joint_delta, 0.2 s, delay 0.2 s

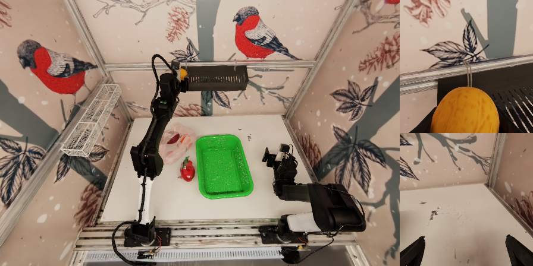R joints -2 82 14 59 11 1, 363 -347 125, 96 -23 -18, -23 -97 2, 94. L joints -13 133 142 -7 1 4, 661 153 407, 98 -22 2, -22 -97 -8, 63. Camera -105 62 864, 64 0 -77, -2 -100 -1

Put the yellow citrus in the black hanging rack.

L499508502503489500494
